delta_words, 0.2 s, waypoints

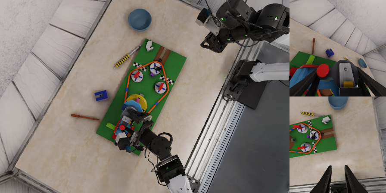R 241 649 303, -37 91 19, 61 9 79, 32. L -66 663 -1, -74 27 61, 39 -56 73, 76. Camera 845, 0 99 13, 100 0 0

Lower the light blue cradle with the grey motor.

R right 0 close 1 L right 4 down 11 away 11 tipnear 10 ccw 1 tipleft 5 close 3
